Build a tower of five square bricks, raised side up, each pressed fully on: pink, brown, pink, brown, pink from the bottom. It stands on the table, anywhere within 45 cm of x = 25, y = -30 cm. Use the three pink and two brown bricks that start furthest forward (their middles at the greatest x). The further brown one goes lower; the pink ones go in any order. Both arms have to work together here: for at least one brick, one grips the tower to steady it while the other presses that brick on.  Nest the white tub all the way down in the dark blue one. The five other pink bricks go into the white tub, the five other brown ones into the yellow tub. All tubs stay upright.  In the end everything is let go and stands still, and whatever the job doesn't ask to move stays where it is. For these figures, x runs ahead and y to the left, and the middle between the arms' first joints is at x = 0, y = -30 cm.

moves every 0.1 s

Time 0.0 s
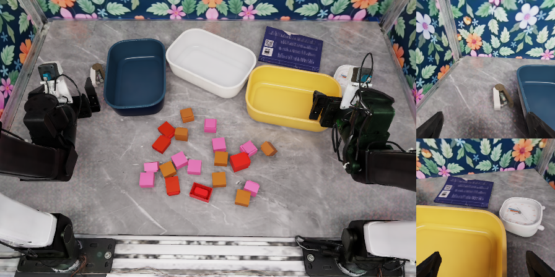C561 R572652367504538593599507492095 L408644374482516597598508517095

R501512489491509503460 L502510498494492495460
R503523478482517505460 L504521497488485490460
R492518465475527509473 L525521501484477484466
R484509457471534511493 L538515505483471480485
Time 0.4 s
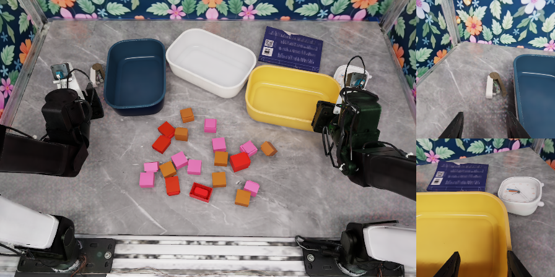C561 R567655361511552585597511480052 L416649375476530592597501524046

R472498452468538513500 L554507509483468476492
R472499444464542513500 L556507507482465474500
R472503438460544512500 L556516503477464475500
R470505433458545511500 L555525498473465477500
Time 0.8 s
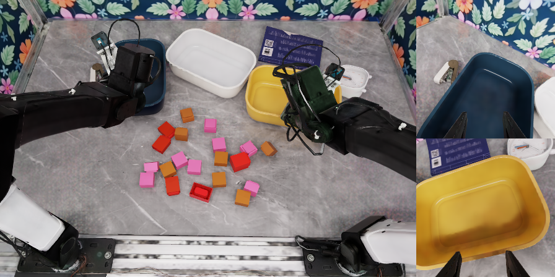C561 R548651353519577561585518451050 L444645385470550581586477546042

R467502436459543510500 L554525494471465479500
R465498440461541511500 L558521494471465479500
R471504452468534509500 L558517497474469480500
R474511462474526508500 L555517498476473481500
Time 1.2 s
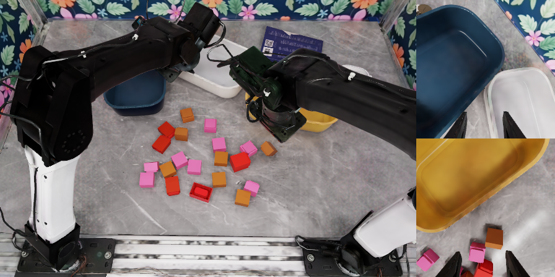C561 R532651343519595526562509422050 L470646394470573561563467570042

R488516472482517503500 L535519496482481488500
R496516481489510499500 L520519496488488494500
R501508488494505498500 L502517488490493500500
R503504492496503497500 L496511488492496502500
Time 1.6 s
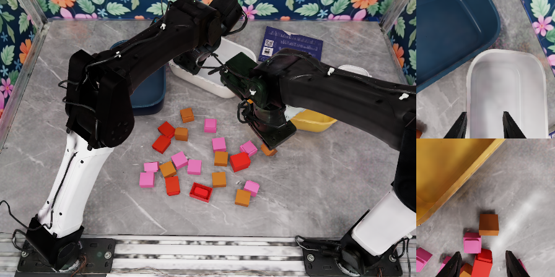C561 R528655339518597515554503416050 L480650397472581551550467580042

R504502493497501497500 L495507489494498503500
R505502493497501497500 L495506492496499503500
R505502493497501496500 L496506494497499503500
R505502493497501496500 L496506494497499503500
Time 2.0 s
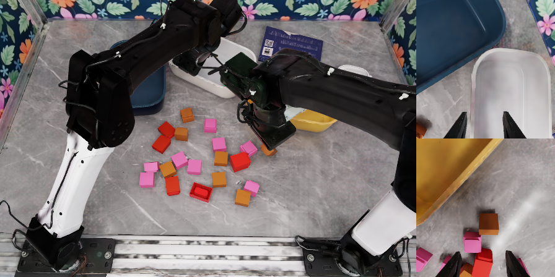C561 R528655338518597514553503415050 L479650395472582549549468581042

R505502494497500496500 L496505494497499503500
R505501495497500497500 L497505496498500503500
R504500498 L499503498
R502499499
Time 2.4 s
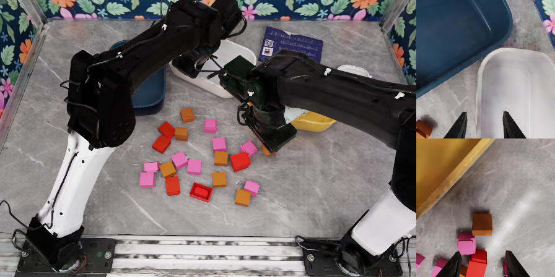C561 R529655337520597511553499415050 L479651394470583547550471582042

hold
hold
R499499502 L499499502
R499499502 L499499502
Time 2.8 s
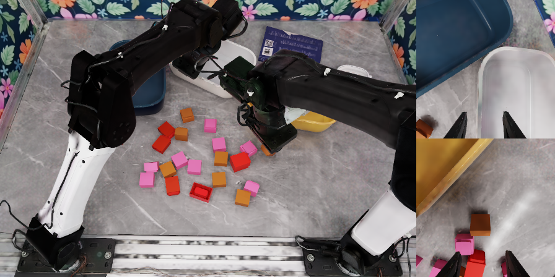C561 R530656336521597511553498415050 L479651394470583547550472582042

R499499502 L499499502
R499498502
R499498502
R499499502
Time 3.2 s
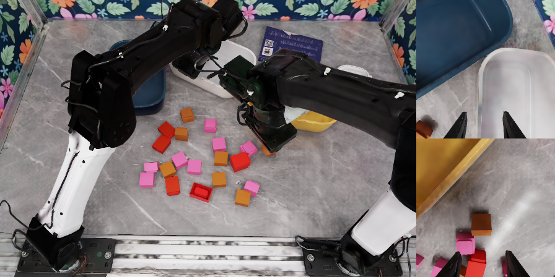C561 R529655337521597511553498415050 L478651394469583547550472582042

hold
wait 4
R499503503502500501500 L498505502499500500494
R497506505 L496510504498500501494
R497516508503499502500 L491522508495501502500
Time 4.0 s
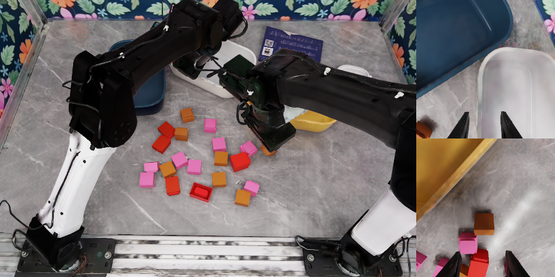C561 R529656338519597512553500415050 L479653394469583547551473582037

R498525509503498501500 L489530511493501503500
R503536508 L487529512493501503500
R506543508 L488524510494501502500
R508538506500499500500 L492513504496501500500
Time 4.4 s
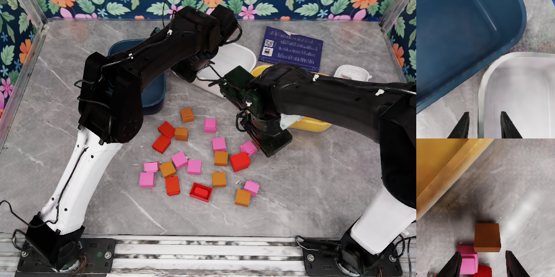C561 R530666339520597512553500415050 L475662398465583543552479583037

R508531504500499500500 L498503501498501498500
R505517503
R504510500500499500500
R503506499 L500501498
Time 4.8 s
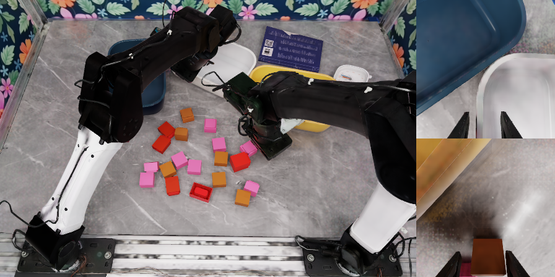C561 R531671340519597513553501415050 L475662399465583543552479583037

R503505498 L499501498
R504505497 L499501498498500499487
R504505497 L498500498498500499487
R504504497 L498499498499500500493
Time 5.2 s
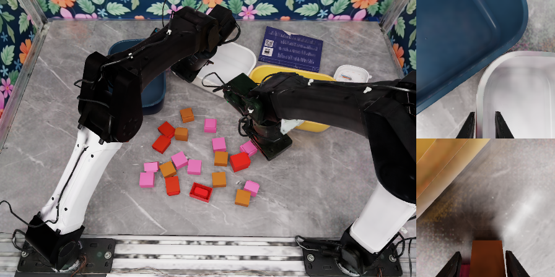C561 R531671340520597513553500415050 L475663399467584542552479583025

R502503498 L498499498
L499498498
L499497499
L500497500500500500475
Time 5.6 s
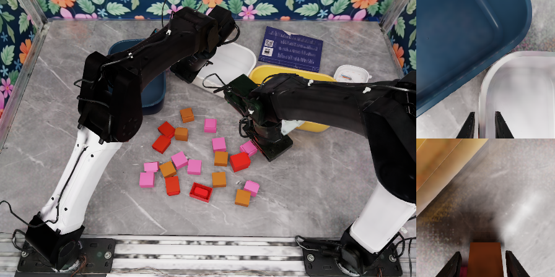C561 R531672339520597512554500416050 L475663398466585541552480583016

L500497500500500500475
L500497500501500500492
L500496501501500500495
L500496501501500500495
L500497501501500500495
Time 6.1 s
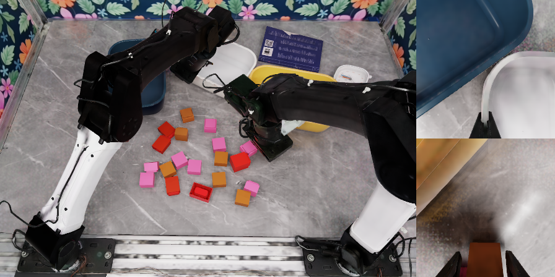C561 R532672339520597512554500416050 L475663398466585541552481583006

R500500499500500499460 L500497501
R500500500500500499460 L500497501
R501500500500500499469 L500497501
R501499500500500500470 L500497501
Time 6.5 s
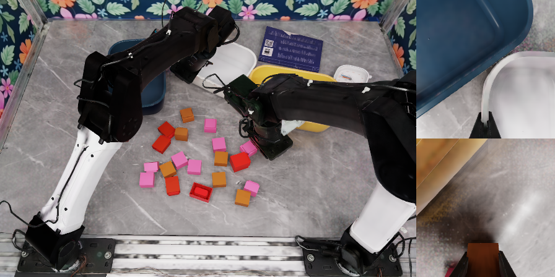C561 R532672339520597512554499416031 L475663398466585541552481583006

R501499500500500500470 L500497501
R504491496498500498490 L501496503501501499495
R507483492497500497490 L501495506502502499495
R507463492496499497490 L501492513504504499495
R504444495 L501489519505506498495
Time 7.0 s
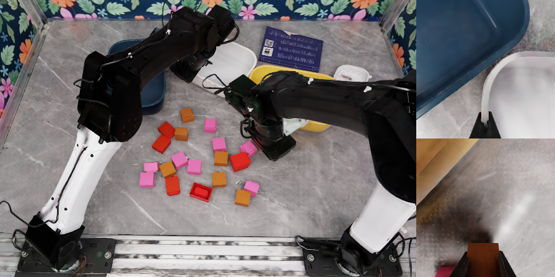C561 R533668337524597508554494416031 L475663399467585542554481582006

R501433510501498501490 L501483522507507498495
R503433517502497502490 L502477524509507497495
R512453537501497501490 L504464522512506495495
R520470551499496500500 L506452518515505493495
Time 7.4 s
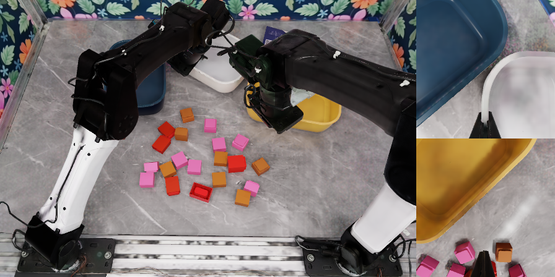C561 R534650347520597513554500416000 L474659403470583547559477577006

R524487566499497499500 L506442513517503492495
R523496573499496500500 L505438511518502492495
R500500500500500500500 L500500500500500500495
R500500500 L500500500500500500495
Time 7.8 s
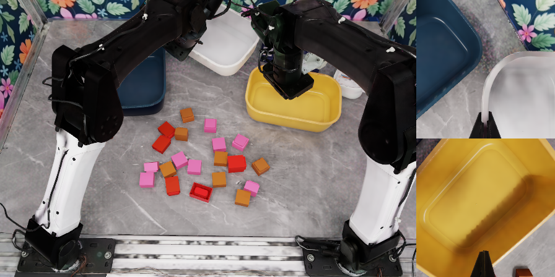C561 R541652362523597509553496415000 L474645404476579556560466573006

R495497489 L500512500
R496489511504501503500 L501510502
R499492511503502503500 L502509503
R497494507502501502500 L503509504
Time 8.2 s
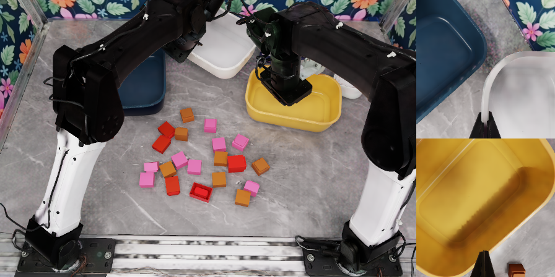C561 R540651361523597510553496415000 L474645403475580555560469573006

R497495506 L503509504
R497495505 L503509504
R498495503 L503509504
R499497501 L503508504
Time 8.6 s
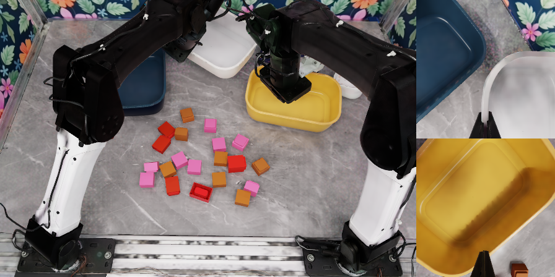C561 R540650362522597511553498415000 L474645404475580555560468573006

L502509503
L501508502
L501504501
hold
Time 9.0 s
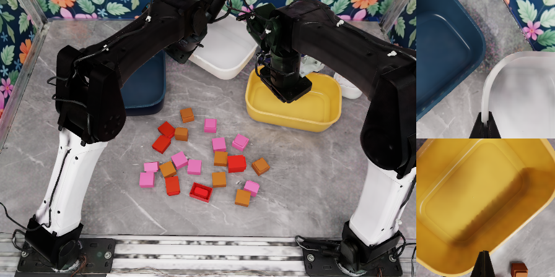C561 R540650362522597511553498415000 L474647404475580555560468573006

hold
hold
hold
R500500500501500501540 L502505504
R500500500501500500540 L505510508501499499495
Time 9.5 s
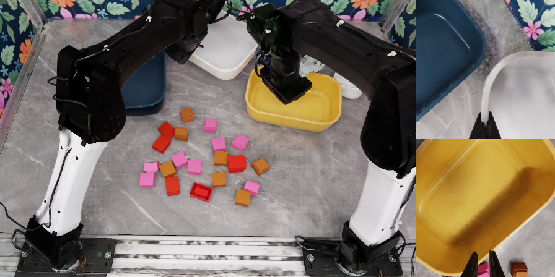C561 R540650362522597511553498415026 L474649405475580554560469574006

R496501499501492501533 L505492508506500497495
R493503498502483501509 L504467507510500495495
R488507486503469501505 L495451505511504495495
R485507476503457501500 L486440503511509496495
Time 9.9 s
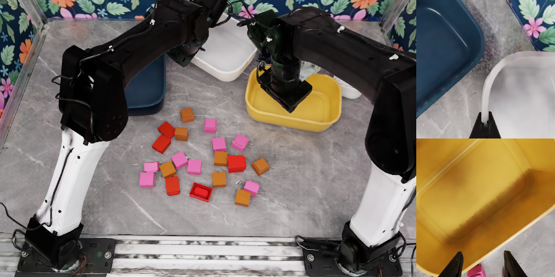C561 R539653359520597513565496424046 L474650406476579556561467572006

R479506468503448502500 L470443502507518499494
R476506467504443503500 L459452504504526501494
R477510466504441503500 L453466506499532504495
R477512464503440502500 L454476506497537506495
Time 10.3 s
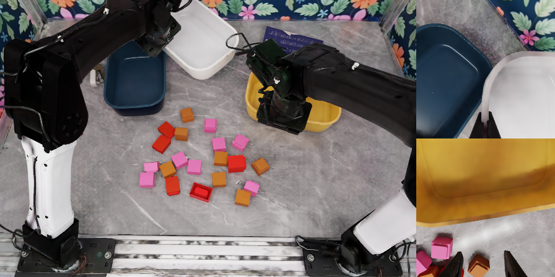C561 R535656344510598519595497467046 L458642406485580558574471561006

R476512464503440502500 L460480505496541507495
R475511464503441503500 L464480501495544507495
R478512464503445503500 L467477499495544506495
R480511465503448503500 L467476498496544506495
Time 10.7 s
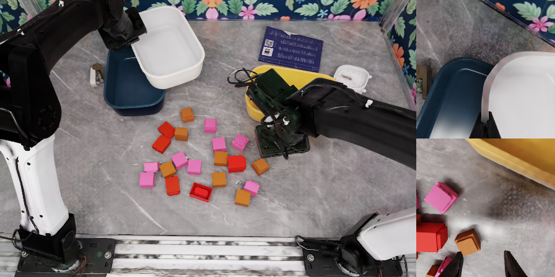C561 R531660331497598520598499522046 L440644408497586551592482535006

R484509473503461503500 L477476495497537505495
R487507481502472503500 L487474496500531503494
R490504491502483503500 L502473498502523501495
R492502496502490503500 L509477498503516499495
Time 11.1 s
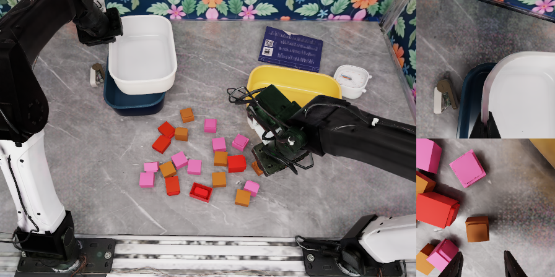C561 R528662326491598519589499545046 L431642407504588547598488514006

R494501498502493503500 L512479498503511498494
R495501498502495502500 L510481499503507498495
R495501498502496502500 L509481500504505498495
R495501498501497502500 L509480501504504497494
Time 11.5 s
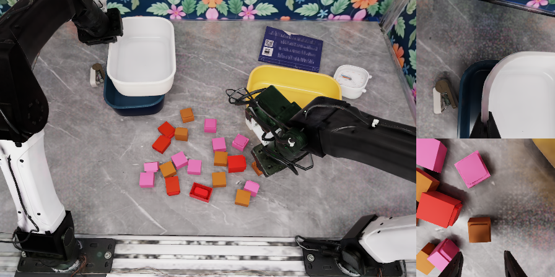C561 R528662325490598519588499548046 L432642407506589546599489509006

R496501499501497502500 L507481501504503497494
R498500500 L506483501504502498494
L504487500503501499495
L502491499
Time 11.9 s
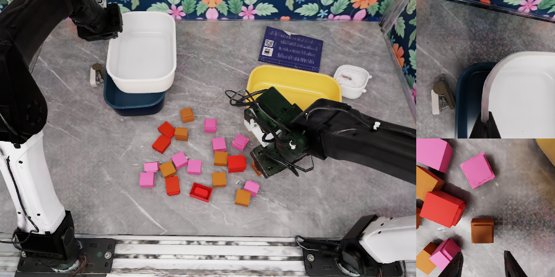C561 R527662325488597520586500550046 L434638407509587548599486507006

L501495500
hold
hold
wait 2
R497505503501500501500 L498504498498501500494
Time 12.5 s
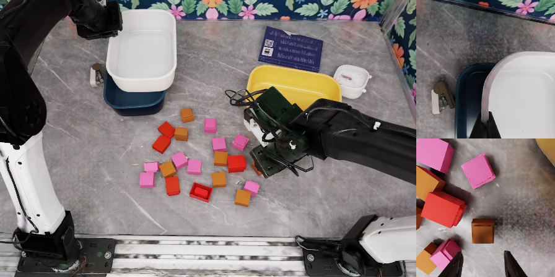C561 R527662325488597520586500550046 L434637407509587549599486506006

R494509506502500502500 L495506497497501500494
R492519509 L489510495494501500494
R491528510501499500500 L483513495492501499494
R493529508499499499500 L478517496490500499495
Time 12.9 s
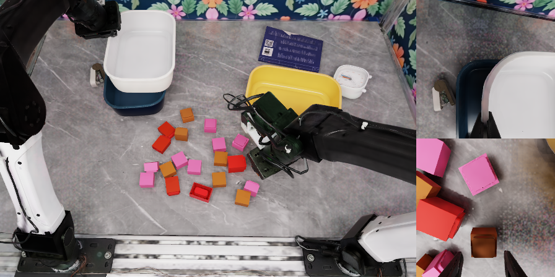C561 R526668327488597520586500551046 L433635406511588547599486504006

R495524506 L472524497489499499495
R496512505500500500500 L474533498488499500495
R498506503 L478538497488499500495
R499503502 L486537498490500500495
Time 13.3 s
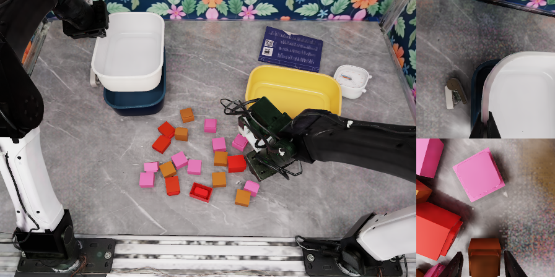C561 R525672327488597520586500551046 L426638406510590542599486506006

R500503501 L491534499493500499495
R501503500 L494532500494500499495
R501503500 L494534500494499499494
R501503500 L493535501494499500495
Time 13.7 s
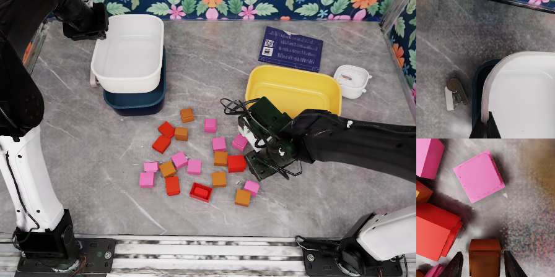C561 R525672327488597520586500551046 L426639406510590542599486505006

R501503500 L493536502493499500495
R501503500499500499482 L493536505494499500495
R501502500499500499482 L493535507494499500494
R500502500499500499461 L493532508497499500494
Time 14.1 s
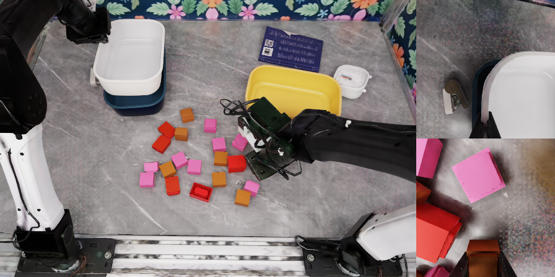C561 R525673327488597520586500551031 L426644407510591540599486506006

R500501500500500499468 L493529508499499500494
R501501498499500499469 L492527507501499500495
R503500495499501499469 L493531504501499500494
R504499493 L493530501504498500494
